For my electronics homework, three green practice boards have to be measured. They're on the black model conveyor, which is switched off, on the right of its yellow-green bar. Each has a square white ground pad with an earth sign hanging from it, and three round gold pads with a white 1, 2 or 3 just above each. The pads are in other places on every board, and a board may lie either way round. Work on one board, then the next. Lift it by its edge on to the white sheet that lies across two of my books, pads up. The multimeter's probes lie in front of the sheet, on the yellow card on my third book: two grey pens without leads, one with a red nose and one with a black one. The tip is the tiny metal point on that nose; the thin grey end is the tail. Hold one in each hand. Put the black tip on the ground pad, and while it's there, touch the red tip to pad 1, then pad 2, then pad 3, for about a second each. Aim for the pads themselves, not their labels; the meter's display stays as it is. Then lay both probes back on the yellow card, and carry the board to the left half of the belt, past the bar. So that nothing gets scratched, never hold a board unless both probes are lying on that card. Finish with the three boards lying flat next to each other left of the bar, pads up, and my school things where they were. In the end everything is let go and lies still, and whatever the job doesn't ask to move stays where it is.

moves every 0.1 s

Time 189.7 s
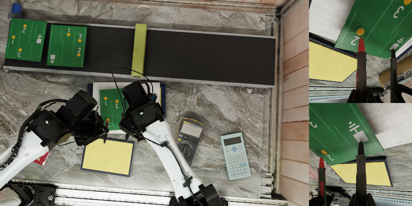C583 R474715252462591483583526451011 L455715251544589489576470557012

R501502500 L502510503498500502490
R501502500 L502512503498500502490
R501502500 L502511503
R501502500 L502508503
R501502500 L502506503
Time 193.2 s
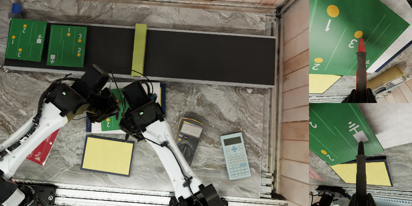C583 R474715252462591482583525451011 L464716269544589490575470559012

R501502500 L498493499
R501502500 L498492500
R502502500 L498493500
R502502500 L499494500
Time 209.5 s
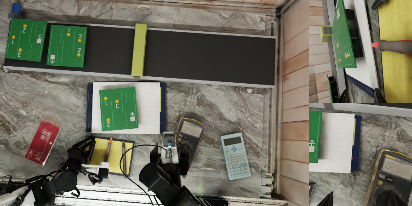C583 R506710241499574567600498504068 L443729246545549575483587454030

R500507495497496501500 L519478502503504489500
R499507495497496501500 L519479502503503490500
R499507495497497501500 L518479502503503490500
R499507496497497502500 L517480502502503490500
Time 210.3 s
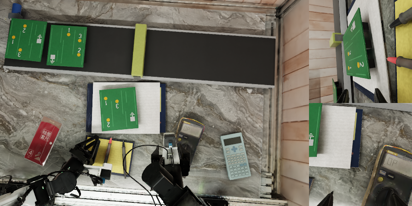C583 R507712239496576565600499506068 L448724247551542575490589457030

R498499501 L500498501
R498499501
R499499502
R499499502
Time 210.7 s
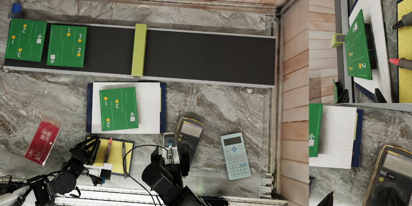C583 R507712239496576565600500507068 L448723247552541575490590457030

hold
hold
hold
hold
L501505502501501504500
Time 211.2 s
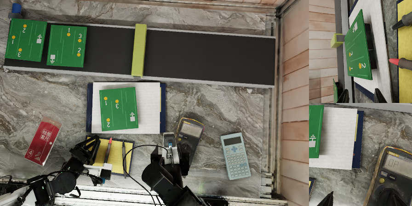C583 R506711240496576565600500507068 L448723247552541575490590457030

L502510505503502506500
L505516508506504510500
L507520512508505511500
L511514515508504508500
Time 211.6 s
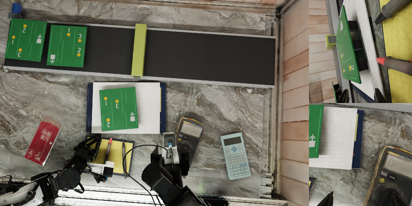C583 R506712240496576565600500507068 L448730249549545575479589460030

L514506518507504504500
L517498519505503500500
L517498520503502499500
L515502517
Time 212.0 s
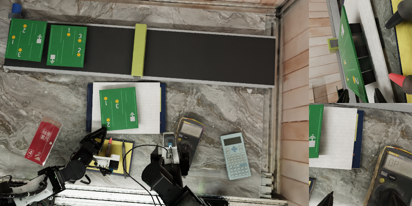C583 R506712240496576565600500507068 L453730255550542576478591465030

L512506515
L507508510
L505507507
L503506503
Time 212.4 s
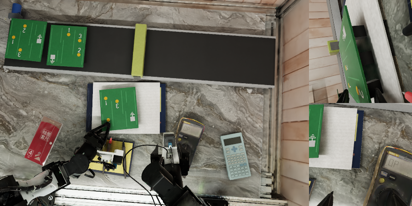C583 R506712240496576565600500507068 L456730258550541576477591465030

L501505502
L500503501500501502494
L500502502500500502494
L500498503500500501488
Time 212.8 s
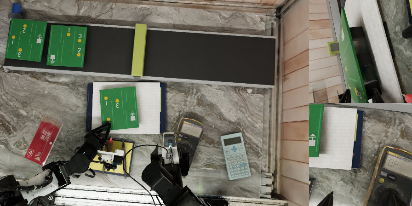C583 R507712240496576565600500506068 L456731258551542576477591466024

L501493504500500501488
L503487506500500501488
L504482508500500501491
L505476509500500501492
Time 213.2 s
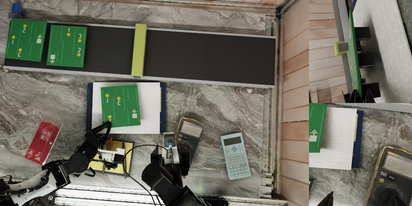C583 R507712240496576565600500506068 L457726260551539576479592467009

L504477509499500503494
L500476505499501504495
L497474502501501504500
L494460501506500499500
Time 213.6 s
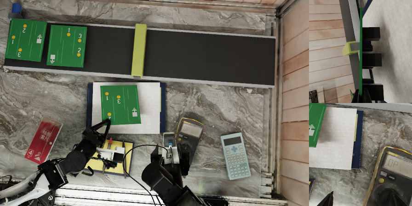C583 R507712240496576565600500506068 L458715261552538576479592468003

L495448502511500494500
L493451514511501493504
L490459525511501494500
L489476538507502496500
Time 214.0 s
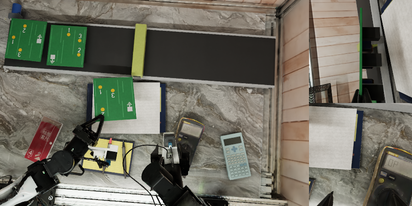C583 R507712240496576565600500506068 L454704266553530580483595475003

L494482542506505496500
L501483542506508495500
L504484542506510494500
L505484541507511494500
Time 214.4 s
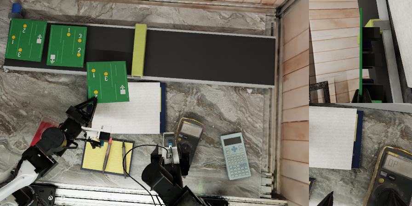C583 R507712240496576565600500506068 L449706280553531579482595475003

L505482542507511494500
L507481529508509494500
L507481529508509494500
L505483533507509495500
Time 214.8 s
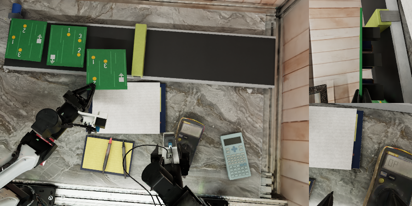C583 R507712240496576565600500506068 L448706291558529576483596476003

L503484542507509495500
L500484534507507495500
L501488531507508496500
L502492532506509496500
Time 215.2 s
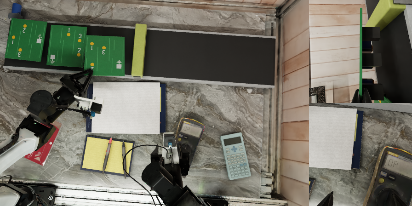C583 R507712240496576565600500506068 L445706303561527574485596477003

L503492532506508497500
L501498529507506497500
L502502520507506497500
L505502513506506497500
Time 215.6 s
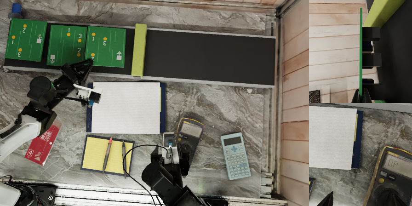C583 R507712240496576565600500506068 L444710311564527572485596478003

L504503508506505497500
L504498506507504497500
L505496505508503497500
L504497505507502497500
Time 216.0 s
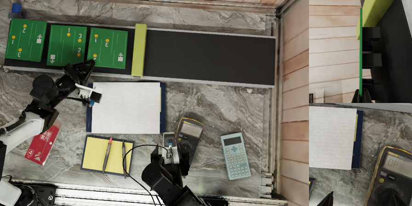C583 R507712240496576565600500506068 L445714311565527571485596478003

L503495505507502497500
L502496504506502498500
L502497503506502498500
L502499503505502498500
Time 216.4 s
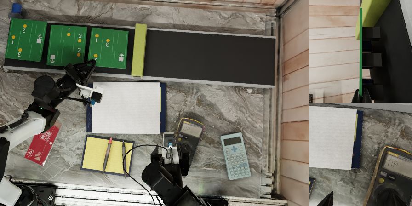C583 R507712240496576565600500506068 L445716312566526571485597479003

L502501503505501498500
L502500503505501498500
L501499502504501498500
L501498501503501499500
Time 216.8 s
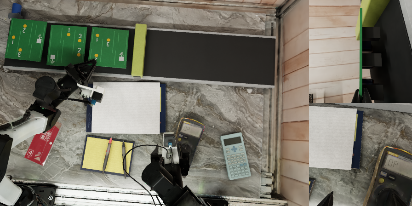C583 R507712240496576565600500506068 L445717312566524571486597481003

L501498501503501499500
L501498501503501499500
L501498501503501499500
L501497501503501499500
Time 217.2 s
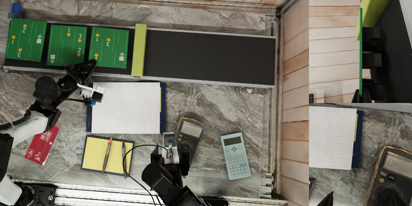C583 R507712240496576565600500506068 L445717312566523571486597482003

L501497501
L500497500
L500497500
hold
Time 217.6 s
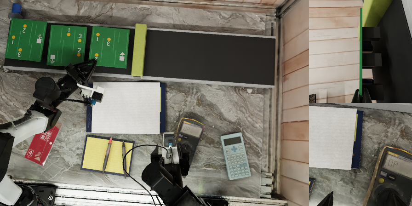C583 R507712240496576565600500506068 L446716312567521571486598484003

hold
hold
hold
L498510498
L496518496
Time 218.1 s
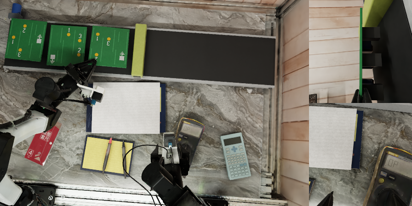C583 R507712240496576565600500506068 L445716313567520571487598485003

L495523495499500500514
L495524494498500500507
L496518494498500500514
L498517494497500501508
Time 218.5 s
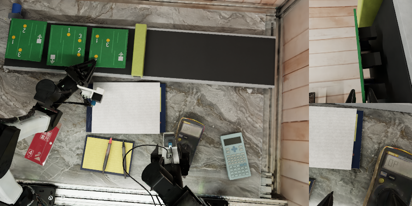C583 R507712240496576565600500506068 L444719312567517572488598487017

L498516494496500501514
L498516494495500502508
L498517494495500502500
L498518494494500502500
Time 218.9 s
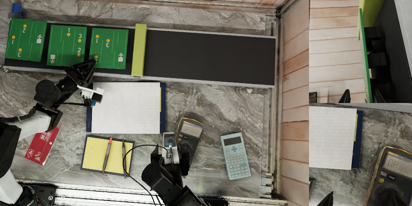C583 R507712240496576565600500506068 L445719312568516572488599489027

L498518494494500502500
L498518494494500502500
L494516491494500502500
L491512489495500502500
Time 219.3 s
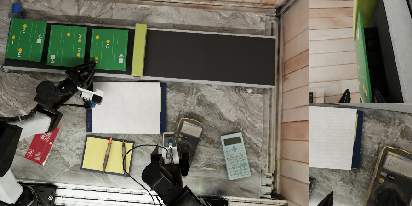C583 R507712240496576565600500506068 L444722311568518571488598487027

L486506485497500501500
L483498483
L481484479501500500509
L481471476502500499509
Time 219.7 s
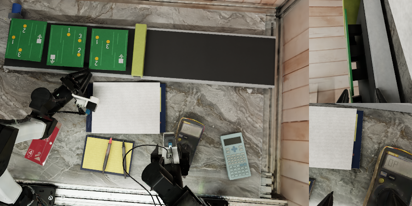C583 R507712240496576565600500506068 L438725304567523571486597481033

L480459473503500499527
L481453472502501499523
L484457474501501500524
L486466476499501501512
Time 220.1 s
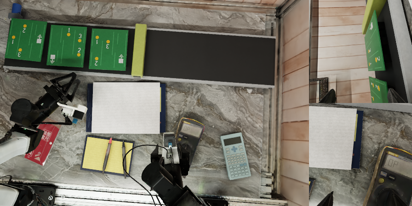C583 R507712240496576565600500506068 L431709296567516573488599488066

L492487483496501501506
L496503489494501502500
L499511495493501502500
L500510496494501502500
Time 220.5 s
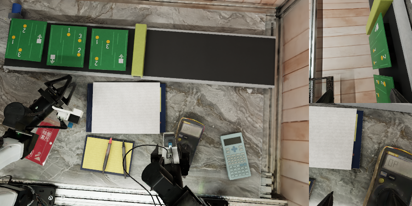C583 R507712240496576565600500506068 L430706294567517572488598488069

L499507497495500501500
L499505498496500501500
L499502498
hold
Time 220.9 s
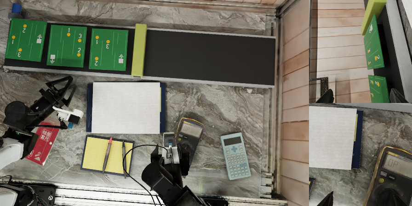C583 R507712240496576565600500506068 L430708293567521571487598483069

L500497499
L500498500
hold
hold
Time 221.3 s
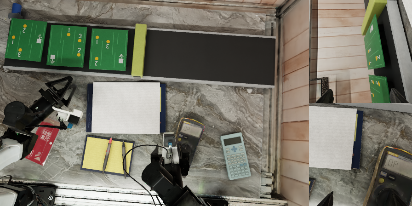C583 R507712240496576565600500506068 L430708293567521571487598483069

hold
hold
hold
hold
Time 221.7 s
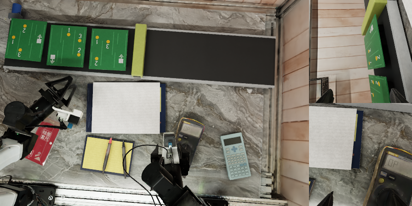C583 R507712240496576565600500506068 L430708293567521571487598483069

hold
hold
hold
hold
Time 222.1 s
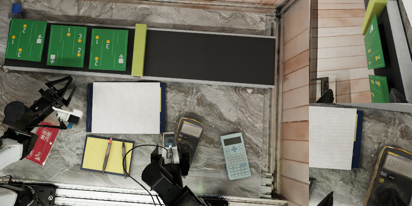C583 R507712240496576565600500506068 L430708293567521571487598483069

hold
hold
hold
hold
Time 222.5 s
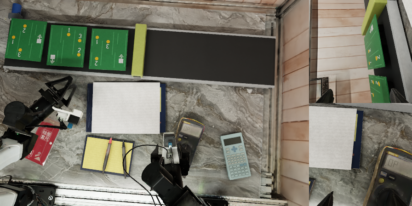C583 R507712240496576565600500506068 L430708293567521571487598483069

done
